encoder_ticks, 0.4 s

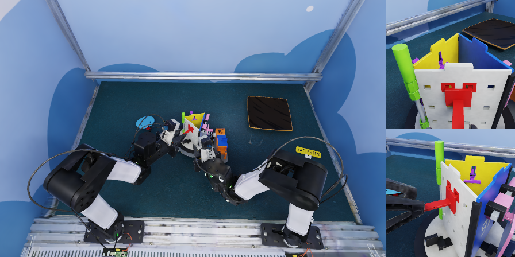R joints 62 107 32 63 36 7, 297 17 118, 90 40 -17, 40 -92 -1, 30. L joints -27 92 23 56 12 6, 344 88 132, 74 -63 -22, -65 -76 -4, 24. Camera -123 27 847, 57 2 -82, 2 -100 0
2756,3268,2414,2770,2453,2132,30,1735,3100,2309,2689,2189,2113,24

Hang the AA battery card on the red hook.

2756,3268,2414,2770,2453,2132,30,1742,3030,2278,2629,2208,2124,25
